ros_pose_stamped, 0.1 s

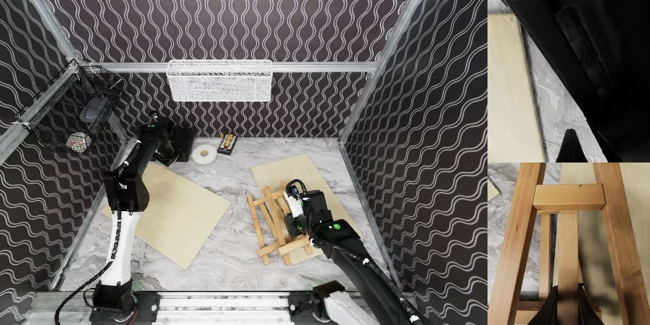R 249 -226 114, 53 21 -82, 35 -94 -1, 19. L 560 269 43, 24 4 -97, 83 -53 18, 0. Camera -56 -62 800, 63 0 -78, 0 -100 0
right_pose: {position: {x: 0.2488, y: -0.2259, z: 0.1141}, orientation: {x: -0.939, y: -0.170, z: -0.294, w: 0.056}}
right_gripper: {position: 0.0185}
left_pose: {position: {x: 0.5597, y: 0.2694, z: 0.0435}, orientation: {x: 0.868, y: 0.482, z: 0.117, w: 0.039}}
left_gripper: {position: 0.0000}

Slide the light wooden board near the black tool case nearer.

right_pose: {position: {x: 0.2489, y: -0.2260, z: 0.1142}, orientation: {x: -0.939, y: -0.171, z: -0.294, w: 0.056}}
right_gripper: {position: 0.0039}
left_pose: {position: {x: 0.5596, y: 0.2693, z: 0.0382}, orientation: {x: 0.869, y: 0.480, z: 0.116, w: 0.032}}
